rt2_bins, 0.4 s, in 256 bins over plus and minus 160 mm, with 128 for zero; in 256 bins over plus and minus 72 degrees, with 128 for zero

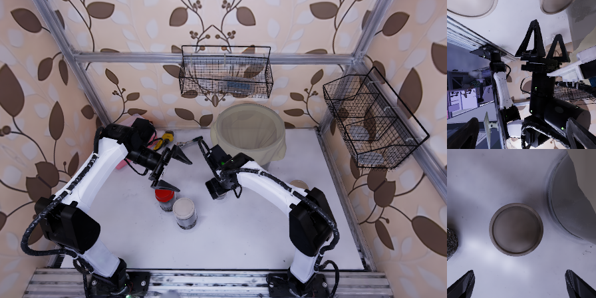R 309 -52 135, 31 12 -94, 49 -87 5, 93. L 260 83 285, -18 -83 -52, 93 -32 19, 92. Camera -131 -54 895, 64 1 -77, 1 -100 0

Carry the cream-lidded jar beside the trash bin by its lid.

0 132 133 127 129 129 125 1 128 128 128 128 128 128 0
